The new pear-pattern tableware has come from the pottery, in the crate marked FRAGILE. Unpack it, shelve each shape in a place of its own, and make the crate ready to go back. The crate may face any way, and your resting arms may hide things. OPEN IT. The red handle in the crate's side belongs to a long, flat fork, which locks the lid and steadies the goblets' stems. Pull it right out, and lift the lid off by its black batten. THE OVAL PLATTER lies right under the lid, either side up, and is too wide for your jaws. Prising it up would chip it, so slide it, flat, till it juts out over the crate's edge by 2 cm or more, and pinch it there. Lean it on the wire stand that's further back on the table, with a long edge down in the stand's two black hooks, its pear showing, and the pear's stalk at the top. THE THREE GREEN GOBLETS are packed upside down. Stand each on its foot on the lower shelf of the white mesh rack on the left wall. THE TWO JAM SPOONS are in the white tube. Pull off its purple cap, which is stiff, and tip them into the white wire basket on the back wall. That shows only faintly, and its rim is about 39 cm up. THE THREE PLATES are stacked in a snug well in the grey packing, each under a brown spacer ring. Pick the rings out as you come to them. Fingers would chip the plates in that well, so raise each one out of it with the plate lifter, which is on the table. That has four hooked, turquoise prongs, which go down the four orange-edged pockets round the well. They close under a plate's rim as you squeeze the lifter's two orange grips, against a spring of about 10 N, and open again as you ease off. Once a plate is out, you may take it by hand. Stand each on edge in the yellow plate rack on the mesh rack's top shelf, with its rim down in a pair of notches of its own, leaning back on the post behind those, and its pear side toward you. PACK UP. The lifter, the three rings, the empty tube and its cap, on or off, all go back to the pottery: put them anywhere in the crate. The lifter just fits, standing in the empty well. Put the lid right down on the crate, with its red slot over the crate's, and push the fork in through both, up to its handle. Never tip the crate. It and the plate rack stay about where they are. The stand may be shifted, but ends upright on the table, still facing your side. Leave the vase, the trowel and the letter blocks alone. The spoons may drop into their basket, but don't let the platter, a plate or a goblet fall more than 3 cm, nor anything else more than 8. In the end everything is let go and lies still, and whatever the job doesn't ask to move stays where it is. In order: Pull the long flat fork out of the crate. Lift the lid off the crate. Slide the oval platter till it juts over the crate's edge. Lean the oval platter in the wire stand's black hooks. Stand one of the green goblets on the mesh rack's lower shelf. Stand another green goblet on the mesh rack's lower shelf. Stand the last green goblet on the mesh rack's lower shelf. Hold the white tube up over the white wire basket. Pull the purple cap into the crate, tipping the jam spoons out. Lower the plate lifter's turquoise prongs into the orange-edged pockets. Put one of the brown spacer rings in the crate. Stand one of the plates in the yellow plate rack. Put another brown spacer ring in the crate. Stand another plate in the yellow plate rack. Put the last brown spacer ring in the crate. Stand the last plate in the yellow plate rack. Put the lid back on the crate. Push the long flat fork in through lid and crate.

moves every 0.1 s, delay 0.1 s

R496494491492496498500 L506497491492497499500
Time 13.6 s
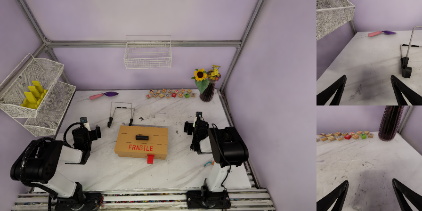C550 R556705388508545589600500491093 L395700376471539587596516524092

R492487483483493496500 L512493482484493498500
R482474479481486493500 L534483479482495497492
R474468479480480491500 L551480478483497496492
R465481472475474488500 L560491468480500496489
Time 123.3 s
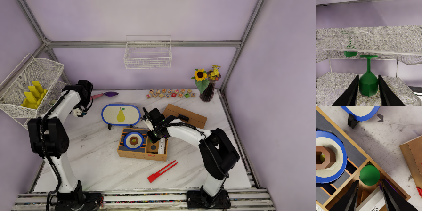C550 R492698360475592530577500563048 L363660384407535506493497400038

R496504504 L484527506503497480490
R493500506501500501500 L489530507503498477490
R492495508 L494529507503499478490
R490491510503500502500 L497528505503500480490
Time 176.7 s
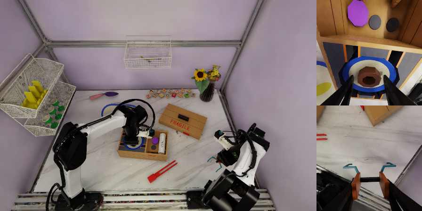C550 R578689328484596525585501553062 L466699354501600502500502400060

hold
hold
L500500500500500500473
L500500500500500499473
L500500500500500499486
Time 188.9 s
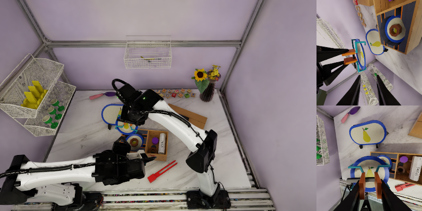C550 R465652356464587533592539498038 L459657333489542590462582457030

R491507502
R494506502
R497502502
hold
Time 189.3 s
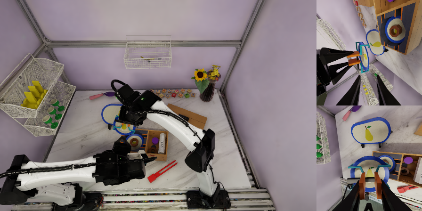C550 R462654357462587531591541500038 L459657333489542590462582458030

hold
R502498500
R501498500
R501498500
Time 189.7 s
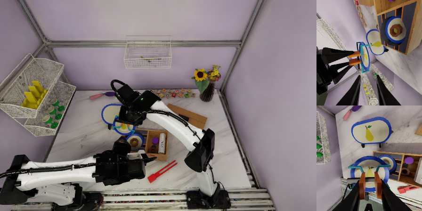C550 R462654357461587531591541500038 L459657333489541591462583458030

hold
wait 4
L504504512501502500500
L508508525501503499500
L507510531501503499500
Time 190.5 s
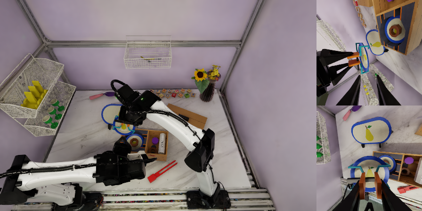C550 R462654357461587531591541500038 L459659334489541591460582459030

L506507533501503497500
L503506528500502497493
L499508525499501497493
L502503517499501497500
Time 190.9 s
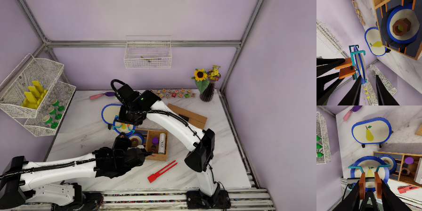C550 R462654357461587531591541500038 L456664343486539591458581459025

L506499510500502497500
L509496505500503497476
L507497503499503497476
L505499502498502498492
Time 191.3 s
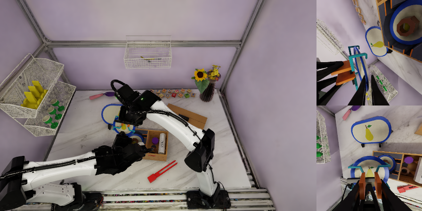C550 R462654357462587530591540500038 L457664346486538591459582460006

L503500502498502498500
L503500502498502498500
L503500502498502499500
R499499501501500500523 L503500501498502498496
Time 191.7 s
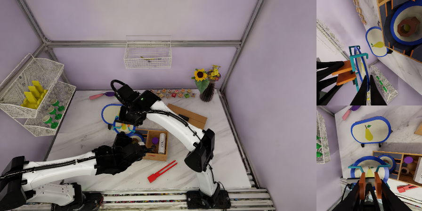C550 R462654357462587531592540499038 L457664347487538591459582460004

R499499500501500500523 L503500501
R500500500501500500512 L502498501
R501502500 L500496501
R501502500 L499496501
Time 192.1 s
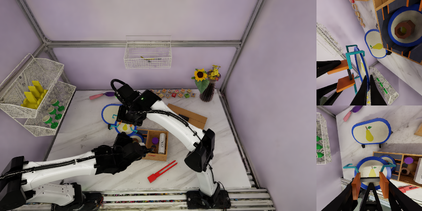C550 R462653357461587532591541500062 L458665347489541591458581458004

R501503499 L500496501
R501506504499499498500 L496498496501498499496
R500509509498498498500 L492501492500497500496
R501509516497498497500 L493499485
